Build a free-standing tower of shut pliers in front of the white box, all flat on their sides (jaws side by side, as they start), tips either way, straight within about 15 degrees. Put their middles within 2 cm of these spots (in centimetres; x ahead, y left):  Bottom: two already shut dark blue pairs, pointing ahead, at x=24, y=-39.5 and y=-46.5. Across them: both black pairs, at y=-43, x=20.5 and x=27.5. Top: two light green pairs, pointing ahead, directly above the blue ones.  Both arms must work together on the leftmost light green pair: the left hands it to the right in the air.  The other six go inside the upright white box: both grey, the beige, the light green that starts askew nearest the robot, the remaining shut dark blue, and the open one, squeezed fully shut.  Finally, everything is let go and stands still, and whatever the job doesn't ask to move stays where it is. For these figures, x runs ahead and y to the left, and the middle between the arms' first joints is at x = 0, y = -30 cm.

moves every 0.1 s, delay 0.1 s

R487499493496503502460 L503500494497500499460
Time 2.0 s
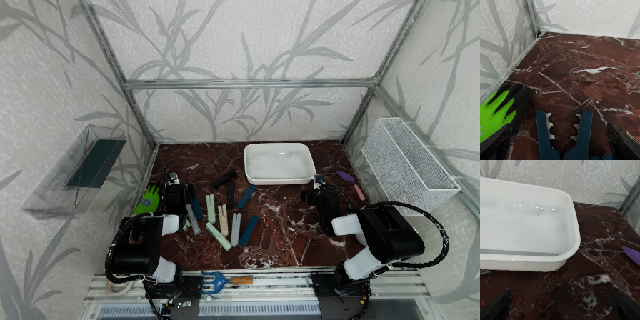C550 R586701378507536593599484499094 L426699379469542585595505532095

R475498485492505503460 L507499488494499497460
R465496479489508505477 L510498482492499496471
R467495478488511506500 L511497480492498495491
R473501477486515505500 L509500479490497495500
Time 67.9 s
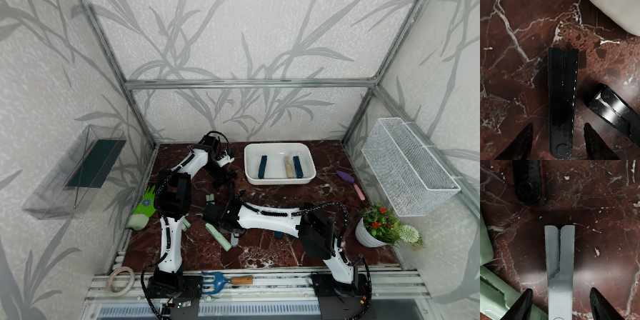C550 R494708335504594534600500491054 L476711398526595519564498423051

R501533499 L500525499501504500500
R501532499 L502520505503503499500
R500528499 L502520506503503499500
R500520499 L501517504
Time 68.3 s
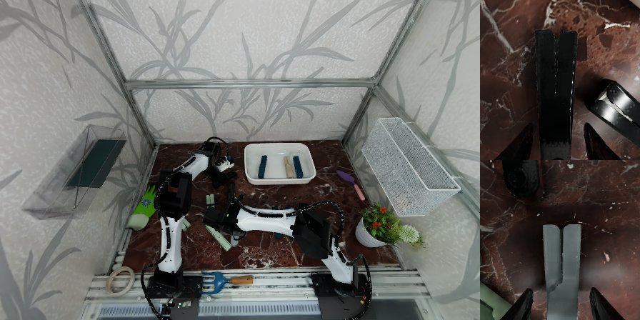C550 R494715335504594534600499491054 L476716396526595519563498422051

R501514499 L501513502
R502510499499500500495 L501509502499502500495
R503510498499500499495 L501507501499502500495
R504510498499500499494 L501507501499502500494
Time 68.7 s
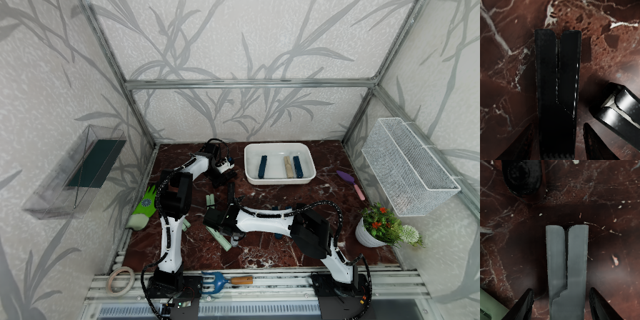C550 R493717335503594534600500491051 L476718397527594520563499422048

R505510498499500499494 L501506501499502500494
R504508498499500499494 L501504501500502500494
R502504499499500499494 L501501502500501500494
R500502500499500500494 L501499502500501499494
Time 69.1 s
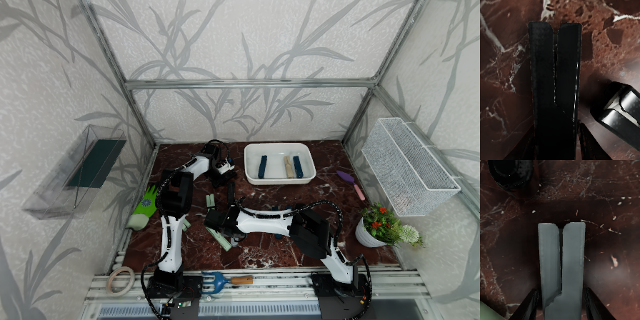C550 R495719335504594534600499491042 L476720397526595519562499421039

R500501500499500500494 L501499502500500499494
R500500500499500500494 L501499500500500499494
R500500500499500500494 L500499499500500500494
R499500500499500500494 L500499499500500500494
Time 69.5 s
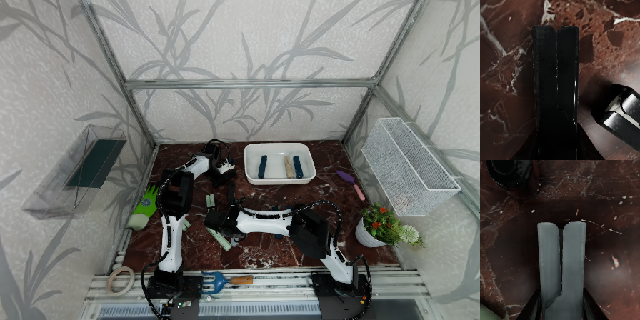C550 R495719335504594534600499491034 L476720397527594519561499421032

R499500499499500500494 L500499499500500500494
R499500499500499500494 L500499499500500500495
R499500499500500500495 L500499500500500500495
R500500500500500500495 L500499499500500500507
